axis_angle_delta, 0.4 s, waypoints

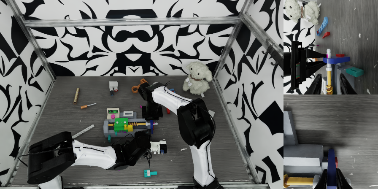R 348 -103 68, 1 0 -100, 3 -100 0, 14. L 249 -87 103, 77 -45 -45, -50 1 -87, 28. Camera -130 -47 861, 64 -1 -77, -1 -100 0

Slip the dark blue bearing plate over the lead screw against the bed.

right position: -0.1 1.6 0.1; rotation: 0.98 0.18 0.10 0.7; gripper: 0.0
left position: 0.0 0.0 0.0; rotation: -0.12 0.77 0.62 0.1; gripper: 2.8
